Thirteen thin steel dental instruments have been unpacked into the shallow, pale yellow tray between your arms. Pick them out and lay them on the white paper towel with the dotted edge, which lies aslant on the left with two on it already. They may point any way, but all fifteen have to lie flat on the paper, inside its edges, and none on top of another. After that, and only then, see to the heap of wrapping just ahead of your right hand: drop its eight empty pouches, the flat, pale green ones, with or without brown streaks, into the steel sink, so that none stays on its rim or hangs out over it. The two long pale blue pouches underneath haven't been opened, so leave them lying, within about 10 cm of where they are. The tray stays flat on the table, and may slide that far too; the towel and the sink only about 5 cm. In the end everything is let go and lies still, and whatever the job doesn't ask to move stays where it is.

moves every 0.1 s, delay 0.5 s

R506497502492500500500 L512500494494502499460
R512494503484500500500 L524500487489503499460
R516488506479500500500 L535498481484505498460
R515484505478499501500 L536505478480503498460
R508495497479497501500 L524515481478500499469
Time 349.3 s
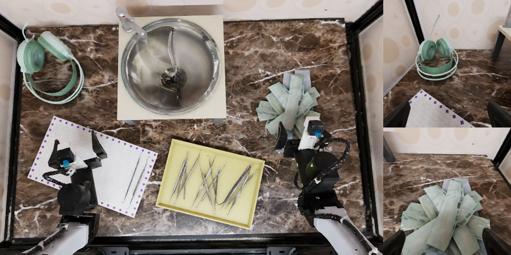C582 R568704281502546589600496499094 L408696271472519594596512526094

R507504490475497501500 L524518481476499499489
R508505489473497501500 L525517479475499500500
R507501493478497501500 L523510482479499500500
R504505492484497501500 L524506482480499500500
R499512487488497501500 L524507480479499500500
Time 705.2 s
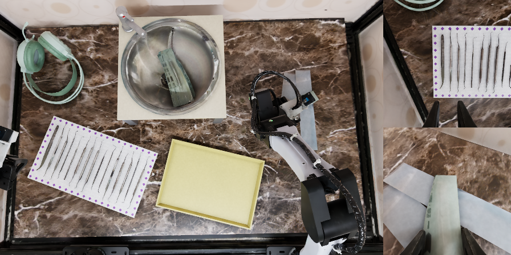C582 R572723296568564537551497414044 L374690254512595529593500464020

R502456504504500499490
R503473501
R502477502503500499490
R501476505505500500490
R501476507506500500490
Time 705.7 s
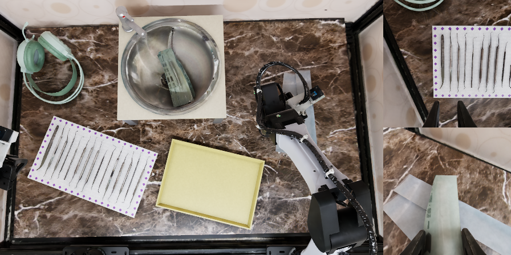C582 R572709297566566536551496414044 L374690254512595529593500464020

R501476507506500500490
R501480506506500500490
R502486504504501500490
R502495502
hold
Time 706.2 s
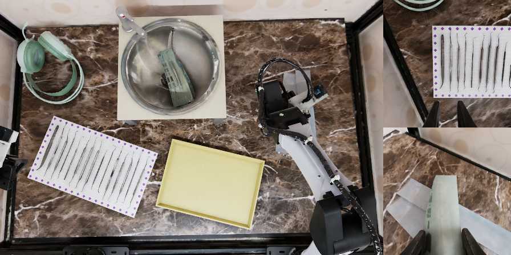C582 R573707295567566534551493414044 L374690254512595529593500464020

R502502499
R501503499
R501503499
R501503499
R501503499
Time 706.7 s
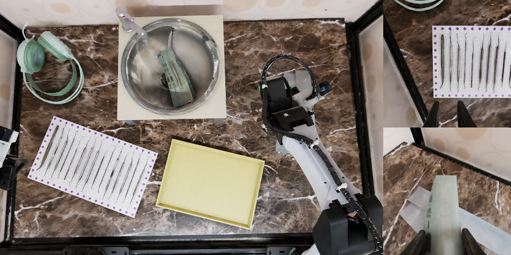C582 R573702297566565538551498414044 L374690254512595529593500464020

R500503499
R500504499
R500504499
R500504499
R492493501499496500490
R485483503499491500490
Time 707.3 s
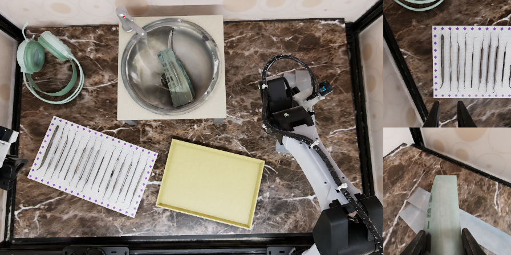C582 R573701297567564537551497414044 L374690254512595529593500464020

R473465506500484500490
R460447510501478500490
R448432513502473502490
R442428515502470503490
R445443512500472502490
R449461508497475501490
R451473506496477501490
R463482504496482501490
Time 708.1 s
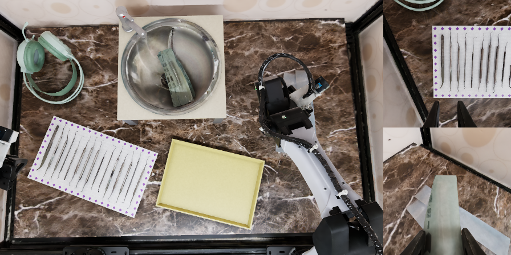C582 R566692299562563546563495422044 L374690254512595529593500464020

R460488506497482502490
R455493507497481501490
R446494510498479502490
R453498508498482502490
R453503509497482501490
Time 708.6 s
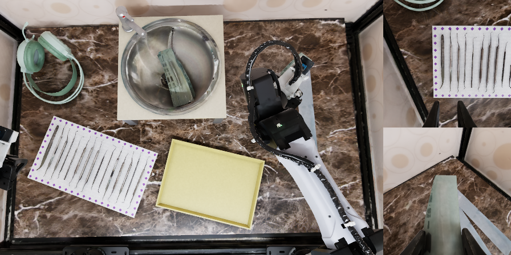C582 R549674304548562562580497441044 L374690254512595529593500464020

R451503510498482501490
R444502513499479502490
R452503509499482502490
R451501510499482503490
R448499512500481503490
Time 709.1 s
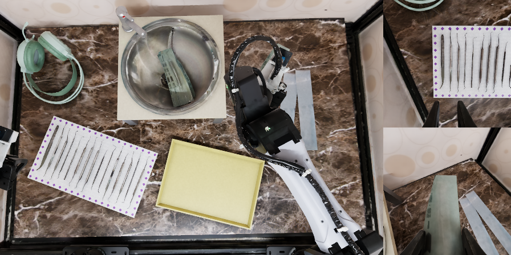C582 R537671306538563568589496455044 L374690254512595529593500464020

R441498513500479503490
R450501508500482503490
R449501508500481503490
R448500509500480503490
R441498512501478503490
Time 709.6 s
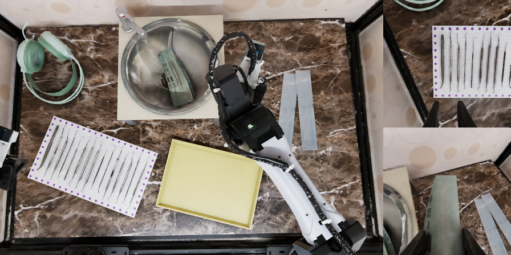C582 R524672311527564572595494470044 L374690254512595529593500464020

R449499507500481503490
R448501505501481502490
R447501505502480502490
R441500507504478503490
R449500505504481503490
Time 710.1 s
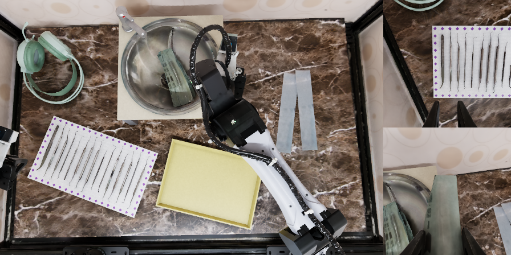C582 R509672315513564575599495487044 L374690254512595529593500464020

R451502505506482503490
R452501506507482504490
R451500508509482506490
R451500508508482506490
R455499506508483506490
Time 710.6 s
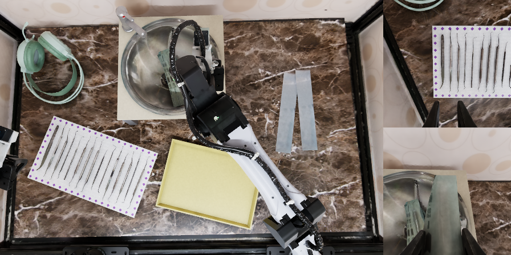C582 R495674318501564577600494504044 L374690254512595529593500464020

R462500504506486505490
R468500502506488505490
R472501501505490505490
R474503501504491505490
R476507500503492504490
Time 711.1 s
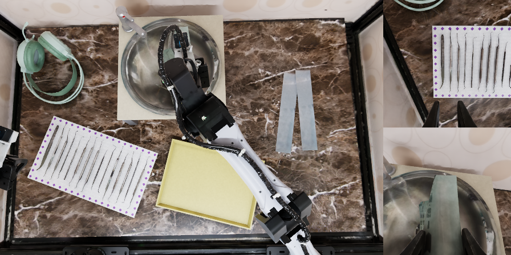C582 R485678321490560579598494517044 L374690254512595529593500464020

R476510499502492504490
R476513498502492503490
R477511498501492503490
R478508497501492503490
R479504497502493503490
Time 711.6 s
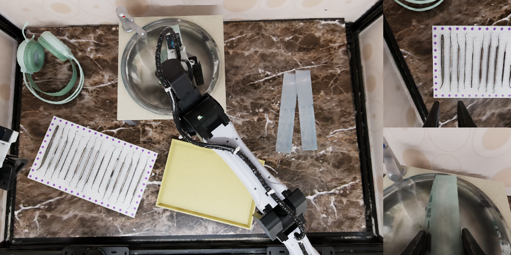C582 R482678322486557581598495520044 L374690254512595529593500464020

R480501498502493503490
R481500498502493503490
R481501498502493503490
R483500498502494503490
R488500499502496503490
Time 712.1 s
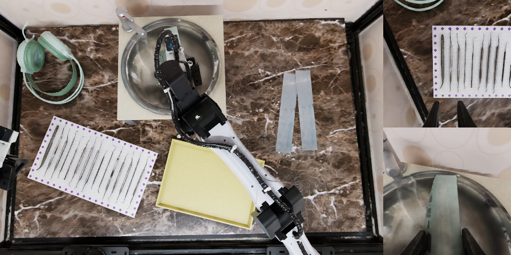C582 R481681323485558580598495521044 L374690254512595529593500464020

R494500499501497502490
hold
hold
R503496501
R503496501
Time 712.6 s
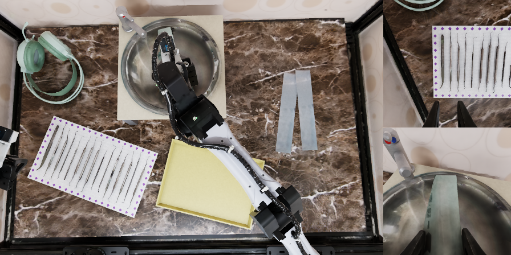C582 R476681322480556581596497526044 L374690254512595529593500464020

R503497501
R503497501
R503497501
R503497501
R503497501
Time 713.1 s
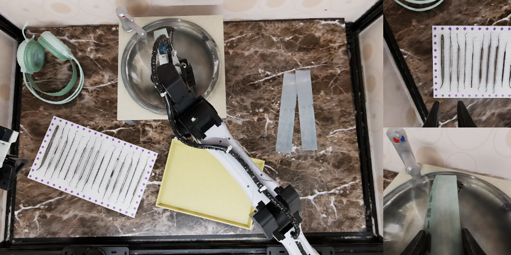C582 R475682322478556580596498528044 L374690254512595529593500464020

R502497500
R501497499
R501497499500501500540
R501497500500501500540
R502497500500501500538
R502497500500501500512
R501497500500501500507
R501497500
R501496500
R501496501
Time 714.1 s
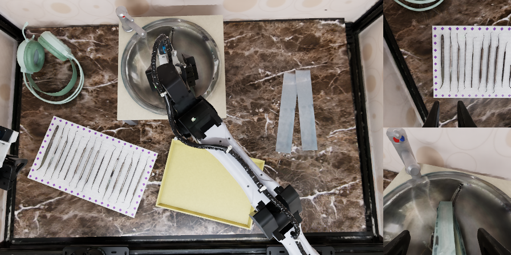C582 R475682322478556580596498528088 L374690254512595529593500464020

R500495501
R499495501
R505486493
R510478486
R521468472
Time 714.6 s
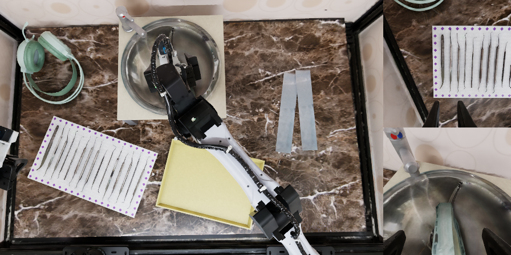C582 R475683322479557580596497528094 L374690254512595529593500464020

R527456463
R529457461503500502500
R525462464504500503500
R519477467503499503500
R518492466
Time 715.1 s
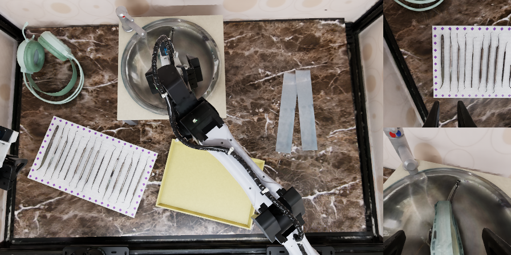C582 R478681318480558579596496527094 L374690254512595529593500464020

R518499465
R518498465
R518494465
R519492464502499502500
R519494465
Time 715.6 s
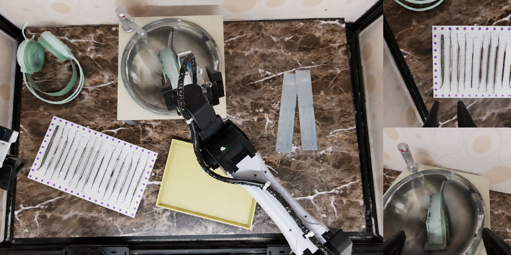C582 R491666303480556580596497526094 L374690254512595529593500464020

R519497466
R517500469
R515503472
R511504476
R506506483
